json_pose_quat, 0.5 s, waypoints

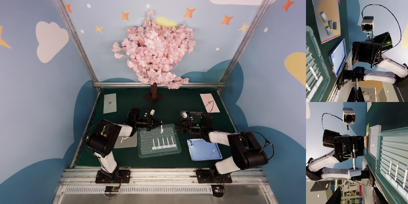R 262 -95 150, 10 99 -12, 1 -13 -99, 46. L 283 16 146, -1 -99 -12, -1 -12 99, 4. Camera -128 66 883, 63 0 -77, 0 -100 0
{"right": {"position": [0.262, -0.095, 0.150], "rotation": [0.661, -0.749, 0.032, -0.040], "gripper": 0.046}, "left": {"position": [0.283, 0.016, 0.146], "rotation": [0.662, 0.749, -0.007, -0.001], "gripper": 0.004}}

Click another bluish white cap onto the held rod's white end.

{"right": {"position": [0.211, -0.201, 0.110], "rotation": [0.467, -0.871, 0.151, 0.035], "gripper": 0.047}, "left": {"position": [0.253, 0.057, 0.108], "rotation": [0.414, 0.909, 0.035, -0.016], "gripper": 0.001}}
